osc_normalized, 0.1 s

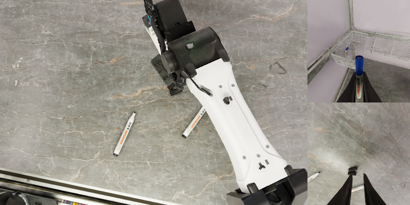R 422 -8 98, 20 8 -98, 71 -69 9, 24. L 428 440 439, 89 23 -39, 27 -96 4, 13. Camera 233 9 748, 13 2 -99, 20 -98 1

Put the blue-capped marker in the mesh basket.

[0.000, 0.000, 0.000, -0.013, -0.021, 0.148, 0.48, 0.047, 0.028, 0.030, 0.012, -0.027, 0.008, 1.00]
